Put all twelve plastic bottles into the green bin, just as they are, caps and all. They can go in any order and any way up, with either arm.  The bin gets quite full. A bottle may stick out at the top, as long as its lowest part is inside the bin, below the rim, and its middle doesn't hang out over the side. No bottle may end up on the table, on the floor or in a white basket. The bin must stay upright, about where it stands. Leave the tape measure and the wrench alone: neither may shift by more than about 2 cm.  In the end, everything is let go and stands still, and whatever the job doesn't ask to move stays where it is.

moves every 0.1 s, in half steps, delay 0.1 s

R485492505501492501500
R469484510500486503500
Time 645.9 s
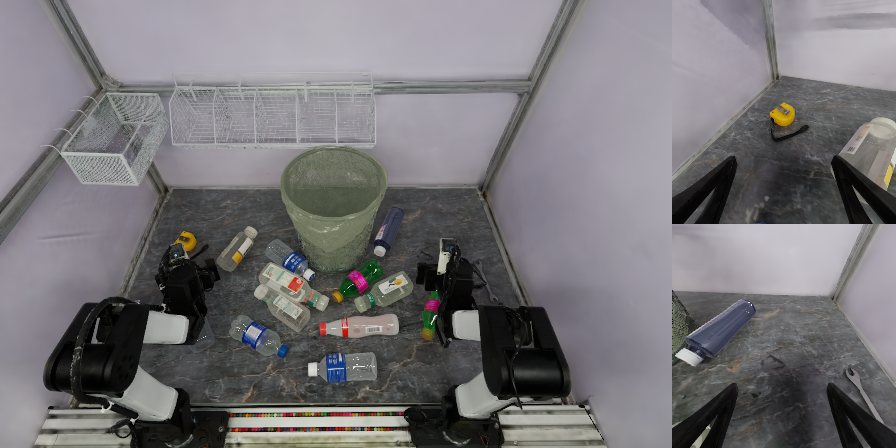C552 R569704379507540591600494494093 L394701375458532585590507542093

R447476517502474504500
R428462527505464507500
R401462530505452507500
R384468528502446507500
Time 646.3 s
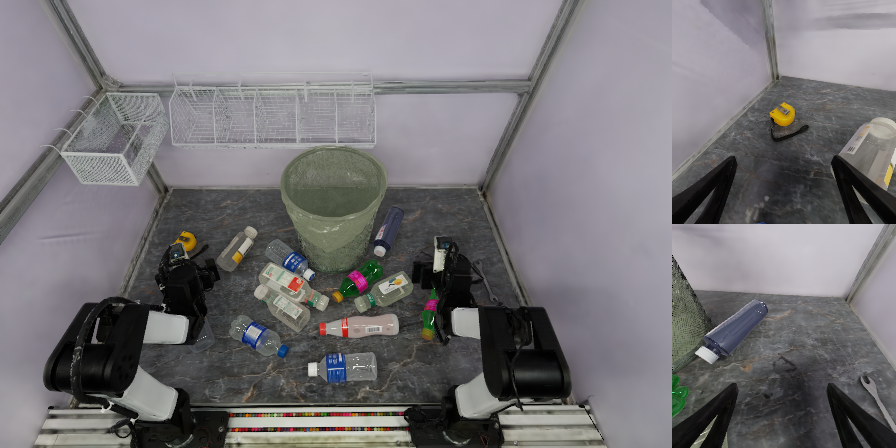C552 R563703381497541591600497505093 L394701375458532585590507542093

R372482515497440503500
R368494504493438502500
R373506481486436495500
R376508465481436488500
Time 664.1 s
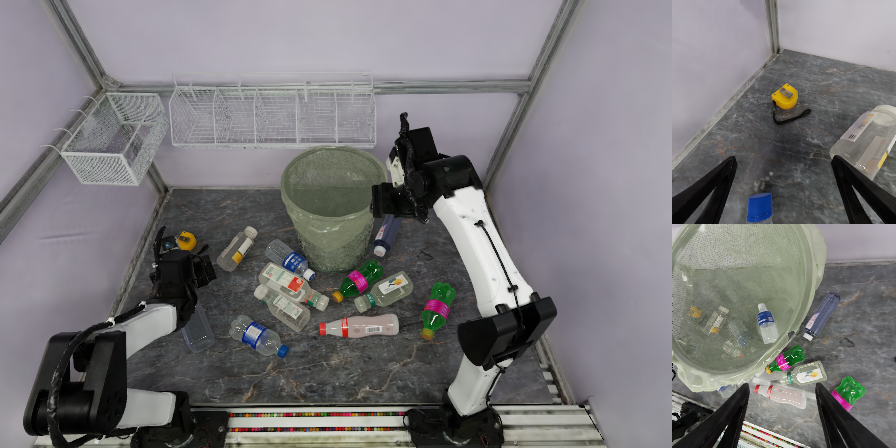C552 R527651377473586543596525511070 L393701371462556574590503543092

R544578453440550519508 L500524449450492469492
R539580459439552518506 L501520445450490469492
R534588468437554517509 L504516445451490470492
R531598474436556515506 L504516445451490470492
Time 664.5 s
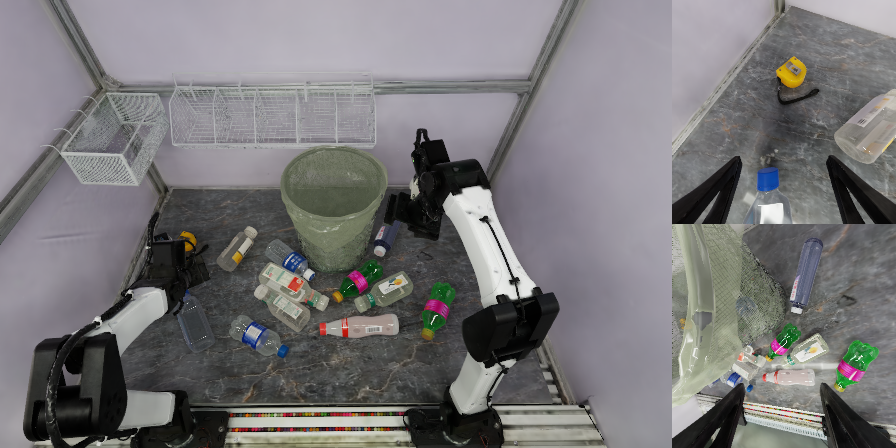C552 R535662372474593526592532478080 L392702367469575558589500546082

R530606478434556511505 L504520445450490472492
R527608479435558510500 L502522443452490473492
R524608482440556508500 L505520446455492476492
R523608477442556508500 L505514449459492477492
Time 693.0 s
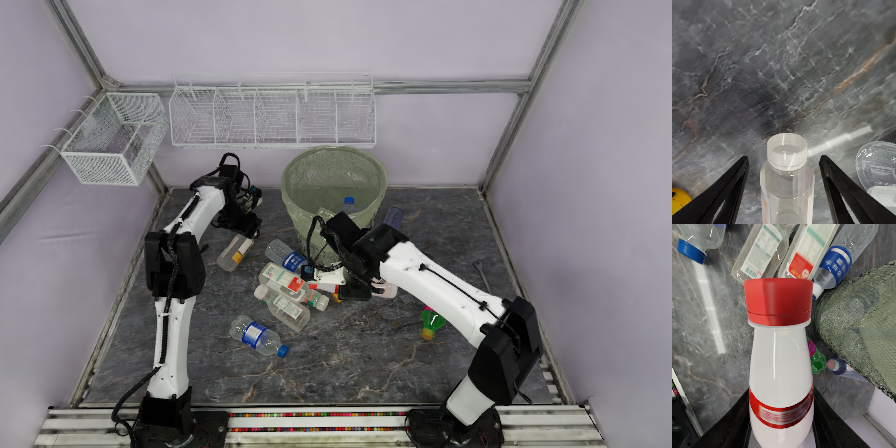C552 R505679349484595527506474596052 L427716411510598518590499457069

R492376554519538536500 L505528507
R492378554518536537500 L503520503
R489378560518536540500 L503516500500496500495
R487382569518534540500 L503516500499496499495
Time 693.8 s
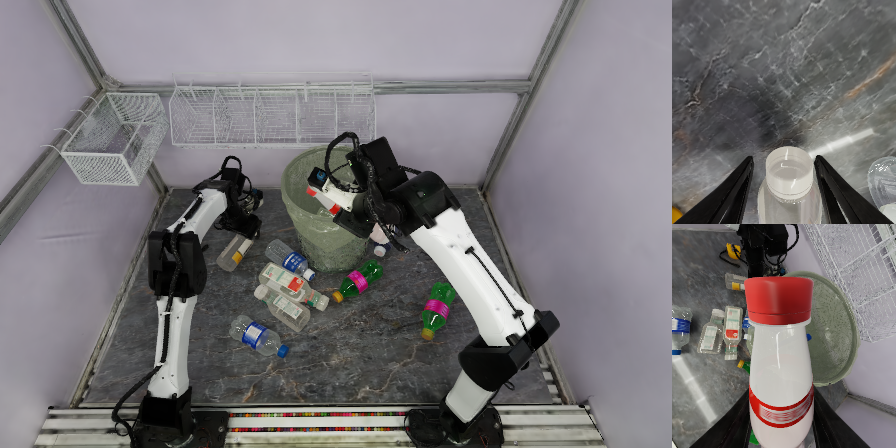C552 R502634369464572559549461578052 L427719412510598520590499457058

R469432593511524542500 L503510497499498499492
R468448597510524541500 L503506497499498499492
R462474603505522539500 L504502498500500500492
R458494607505522539500 L503502497499500501492
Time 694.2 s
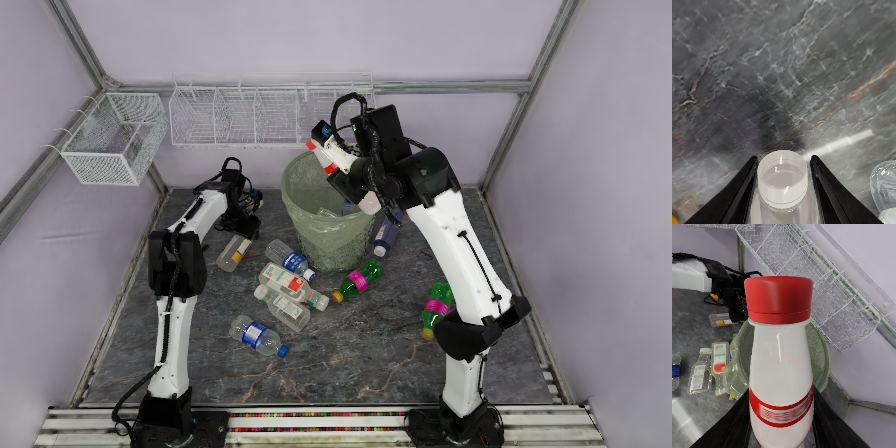C552 R499621382459559570565465567052 L427720412510598520591499459050

R458528607498522538500 L501502496497500500492
R457542612495524539500 L502502494497500500492
R458568607488526538500 L505484494499502499495
R461592604481528537500 L508466491500504500506
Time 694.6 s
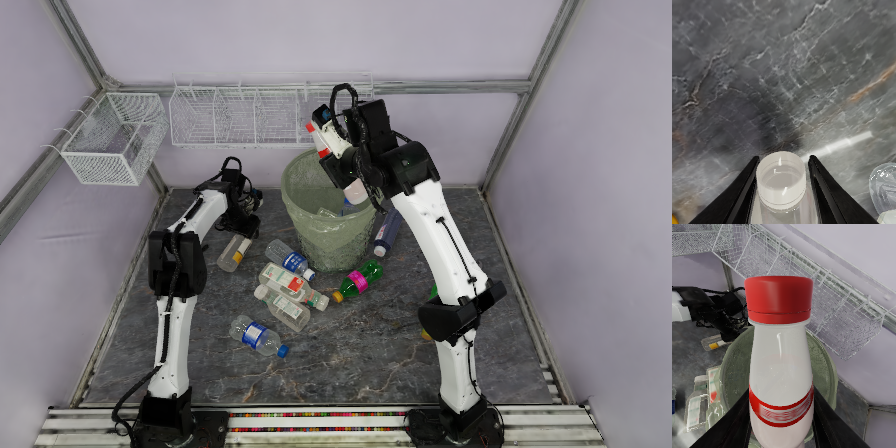C552 R496625394460556573577477560052 L427720413511597521591499459046

R466618590472530534500 L515430486501506499500
R469630580468532533500 L520396480504510498506
R467636567463532529500 L530350478512514495500
R500500500500500500500 L500500500500500500506
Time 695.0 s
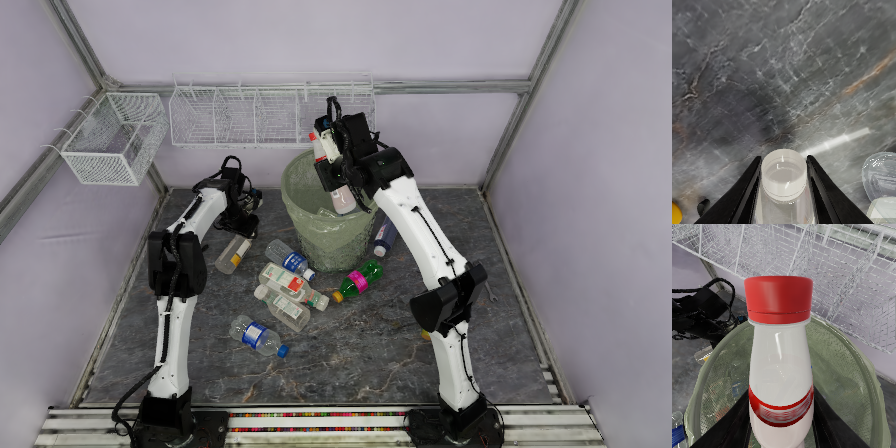C552 R493644404464564568586495550052 L427717411510598517591498459042

R500500500500500500500 L500500500
R504470496507498501500 L499520501497500500506
R499474504507502507500 L499506499
R496482507506500505500 L500496503500500500506
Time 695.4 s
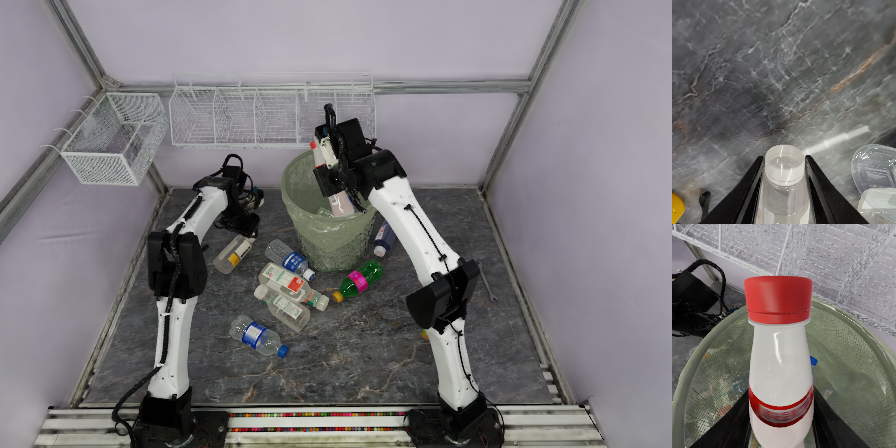C552 R493648404466568565587496549052 L428716410510598517591498458038

R496486507506500505500 L500496503
R496486507506500505500 L500494503
R495486509506502505500 L500494503
R495486509506502505500 L500496503
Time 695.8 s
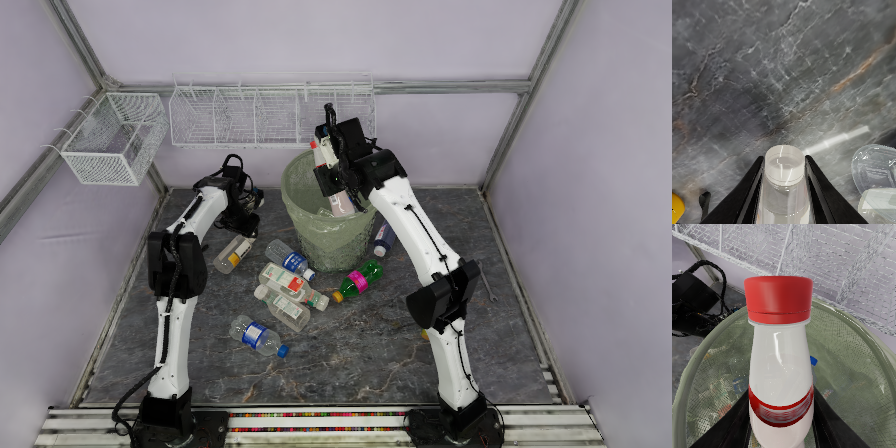C552 R493648404466568565587496549052 L428716410510598517591498458038

R495486509506502505500 L500496503
R496488507506502505500 L501496501
R498490506 L500496503
R499496501 L500496503
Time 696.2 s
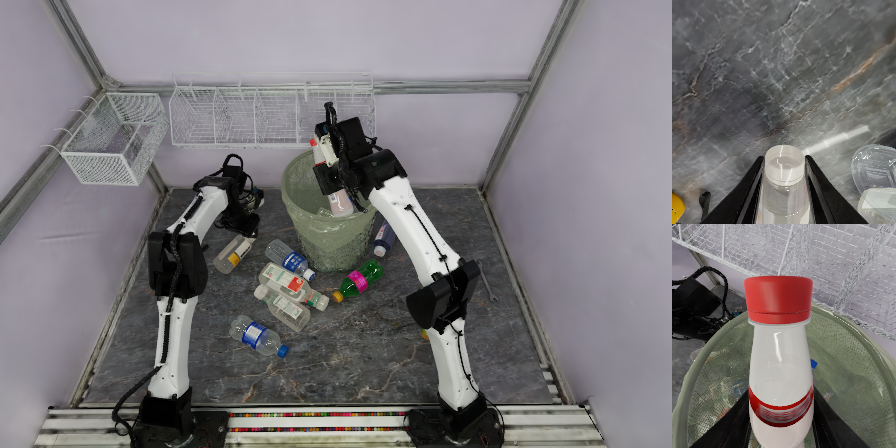C552 R492647405465566567587497549052 L428716410510598517591498458038

L500496503
L500496500
L499496501
L500496500
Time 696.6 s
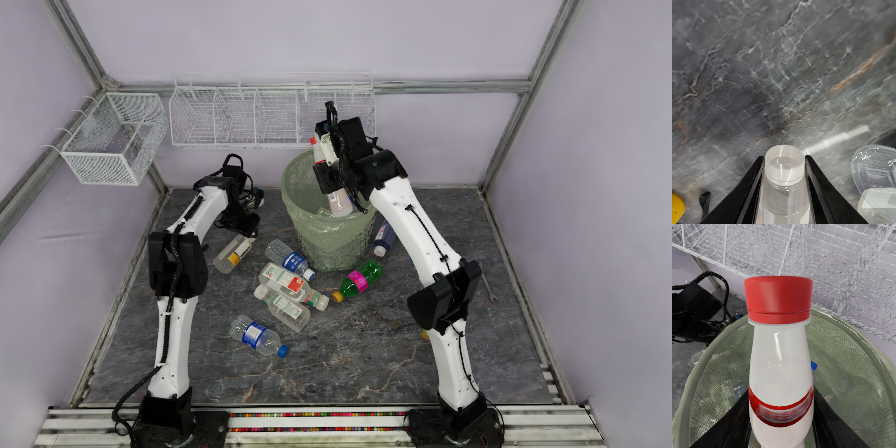C552 R492646405465565567587497548052 L428716410510598516591498458038

hold
L500496500
hold
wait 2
R495516514496502502500 L500496500501500499522
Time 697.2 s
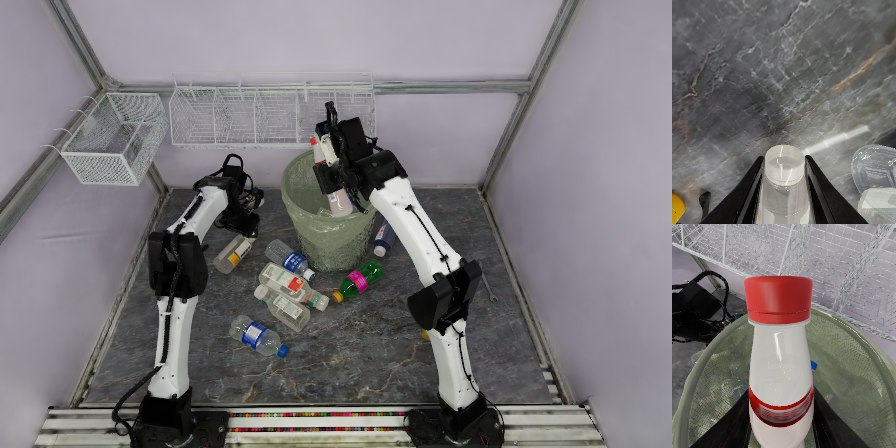C552 R492647405465565567587497548052 L428716410510598516591498458038

R490534529492506506500 L500496500501500499522
R481562539485514511500 L499504499503500500514
R477602550475520513500 L497508497
R473634543462526512500 L497510497
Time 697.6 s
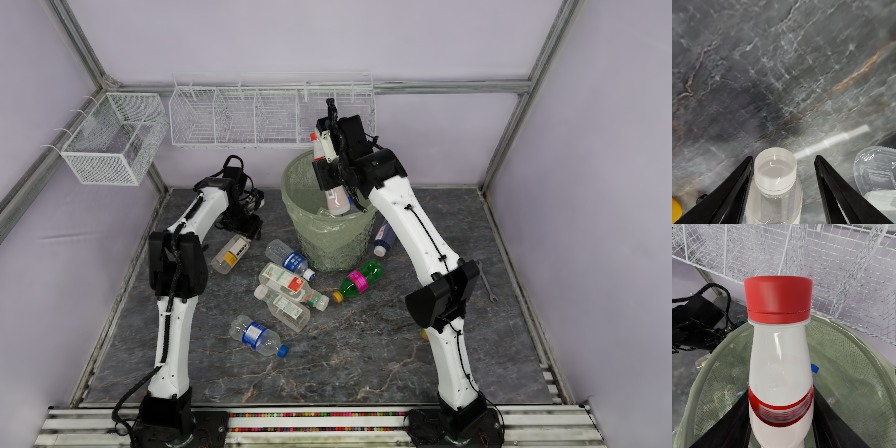C552 R491645406464563569589500546052 L428717410510598516591497458059

R471642530458528514500 L497500503508502499500
R474632517460528512500 L496490507511502499500
R478626504461526508500 L496486507513502501500
R479620503468520503500 L495480512513502501500
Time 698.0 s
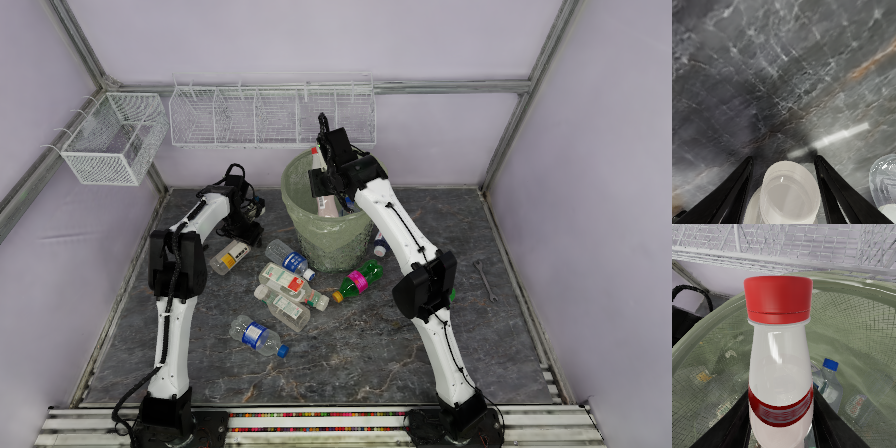C552 R488663412468572562594515532052 L428723407510598514591497458059

R476620500472514499500 L496478510510502501500
R478614494476508494500 L496478510508502499495
R480610498480504490500 L496480507506502500495
R484602500482502490500 L496480507506502500492
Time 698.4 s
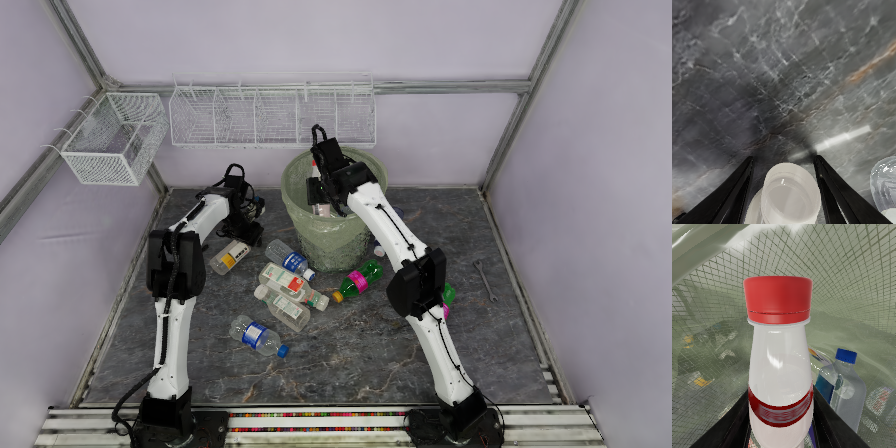C552 R486674412470577556595520523053 L428723408510598516591497458057

R487594502487500488500 L496480504506502500492
R492574501490500491500 L498482506506502500492
R493560502493500493500 L499484504504502501492
R492552503493500493517 L499490504503502500492
